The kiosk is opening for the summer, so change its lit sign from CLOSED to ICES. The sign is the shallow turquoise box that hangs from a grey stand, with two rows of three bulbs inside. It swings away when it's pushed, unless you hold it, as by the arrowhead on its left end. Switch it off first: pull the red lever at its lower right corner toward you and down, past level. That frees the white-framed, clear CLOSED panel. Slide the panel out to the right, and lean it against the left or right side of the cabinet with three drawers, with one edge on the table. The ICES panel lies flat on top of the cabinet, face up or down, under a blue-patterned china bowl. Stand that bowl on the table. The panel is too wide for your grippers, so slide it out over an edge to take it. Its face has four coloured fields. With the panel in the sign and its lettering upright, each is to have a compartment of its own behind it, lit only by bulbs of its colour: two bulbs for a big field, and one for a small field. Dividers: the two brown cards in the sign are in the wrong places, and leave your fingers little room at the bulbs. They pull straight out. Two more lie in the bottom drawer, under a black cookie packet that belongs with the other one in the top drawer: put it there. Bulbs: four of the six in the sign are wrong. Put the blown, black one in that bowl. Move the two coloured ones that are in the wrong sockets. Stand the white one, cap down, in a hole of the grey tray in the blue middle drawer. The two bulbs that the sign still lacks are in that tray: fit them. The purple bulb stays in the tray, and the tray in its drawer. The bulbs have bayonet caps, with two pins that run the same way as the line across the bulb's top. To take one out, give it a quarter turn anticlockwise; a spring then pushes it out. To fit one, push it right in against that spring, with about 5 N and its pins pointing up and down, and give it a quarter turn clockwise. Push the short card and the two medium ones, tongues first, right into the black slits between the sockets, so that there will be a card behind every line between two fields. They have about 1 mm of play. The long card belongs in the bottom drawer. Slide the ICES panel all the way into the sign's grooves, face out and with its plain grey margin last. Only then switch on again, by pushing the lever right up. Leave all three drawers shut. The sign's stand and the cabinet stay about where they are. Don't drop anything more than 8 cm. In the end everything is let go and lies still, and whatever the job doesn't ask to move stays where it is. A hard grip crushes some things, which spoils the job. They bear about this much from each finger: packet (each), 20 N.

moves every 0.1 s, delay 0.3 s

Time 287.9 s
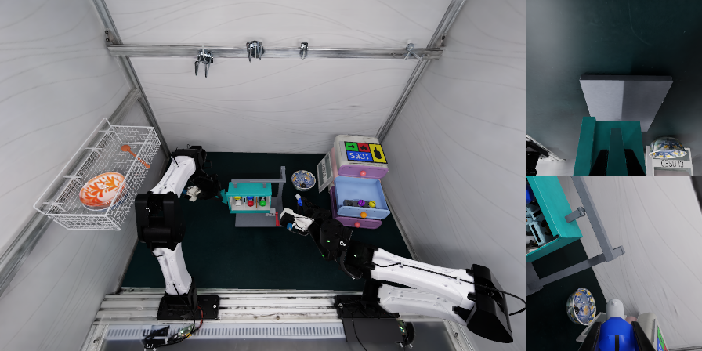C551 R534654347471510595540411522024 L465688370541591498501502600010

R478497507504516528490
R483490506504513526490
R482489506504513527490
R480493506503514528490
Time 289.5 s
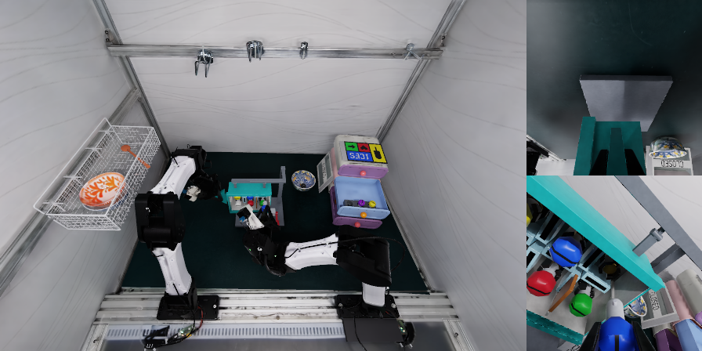C551 R508676355508509599574433500024 L465688370541591498501502600010

R496494515503504510490
R496493514503503510490
R494494514503502510490
R493495513503501509490
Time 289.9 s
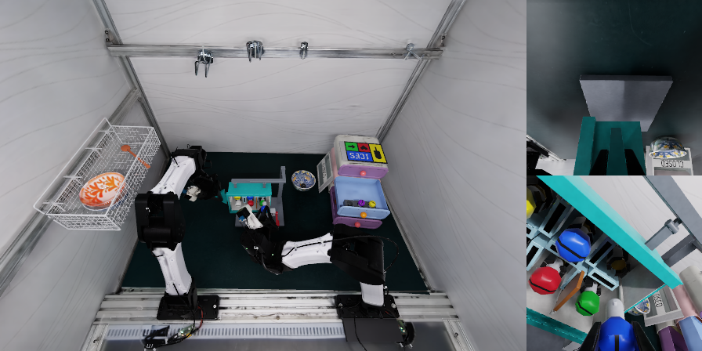C551 R508678357510509599574432499024 L465688370541591498501502600010

R492495511503501509490
R491494509505502527490
R491493507507504545490
R491492506509505561490
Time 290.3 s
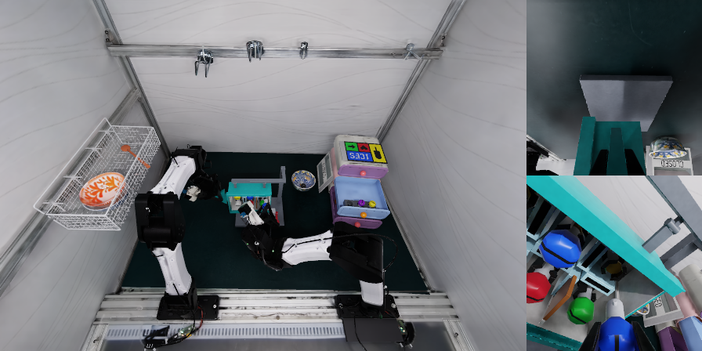C551 R509679359511510599574433498024 L465688370541591498501502600010

R491492506510506569490
R492493506508505555490
R492493505506504539490
R493494505505503525490
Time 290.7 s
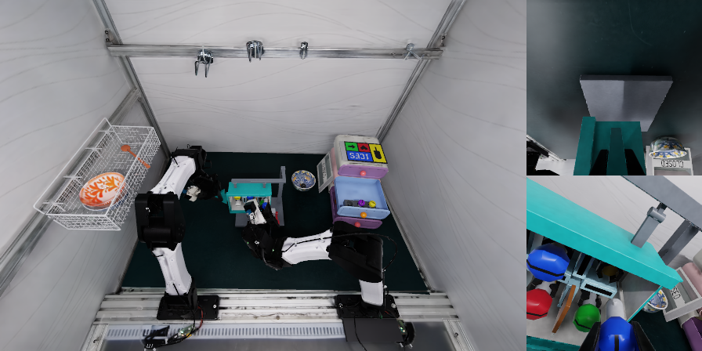C551 R508678360511510599590458495024 L465688370541591498501502600010

R493494505504502517490
R493494505504502513490
R493494505504502511490
R495494504503501509490
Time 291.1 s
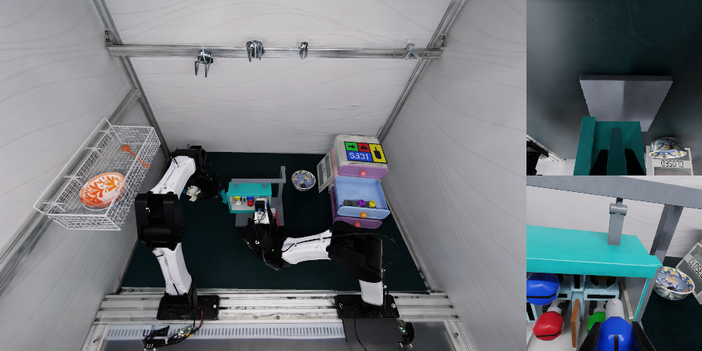C551 R508678360510510599599487491024 L465688370541591498501502600010

R498495503502501506490
R500495502502501504490
R500497501
hold
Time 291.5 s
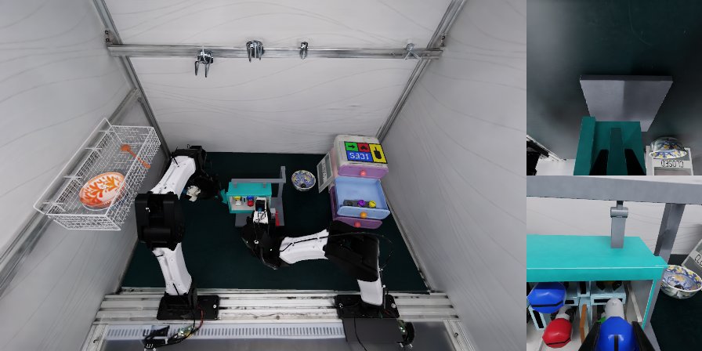C551 R507678361510509599599495490024 L465688370541591498501502600010

hold
hold
hold
R500500501
